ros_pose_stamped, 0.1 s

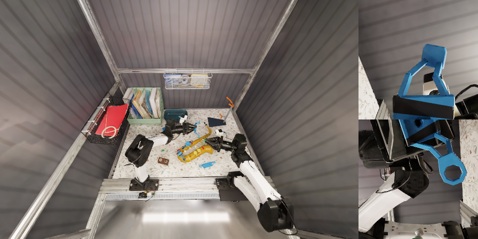R 210 -132 255, 33 94 -8, -8 -6 -100, 13. L 327 -60 245, 10 -99 1, -24 -2 97, 31. Camera -125 54 897, 63 0 -77, -1 -100 -1
right_pose: {position: {x: 0.2102, y: -0.1325, z: 0.2553}, orientation: {x: -0.721, y: 0.144, z: -0.094, w: 0.671}}
right_gripper: {position: 0.0126}
left_pose: {position: {x: 0.3267, y: -0.0596, z: 0.2451}, orientation: {x: 0.703, y: -0.050, z: 0.124, w: 0.699}}
left_gripper: {position: 0.0313}

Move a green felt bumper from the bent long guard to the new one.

right_pose: {position: {x: 0.2275, y: -0.1265, z: 0.2421}, orientation: {x: -0.749, y: 0.242, z: -0.053, w: 0.615}}
right_gripper: {position: 0.0000}
left_pose: {position: {x: 0.3730, y: -0.0523, z: 0.2296}, orientation: {x: 0.736, y: -0.054, z: 0.227, w: 0.635}}
left_gripper: {position: 0.0000}
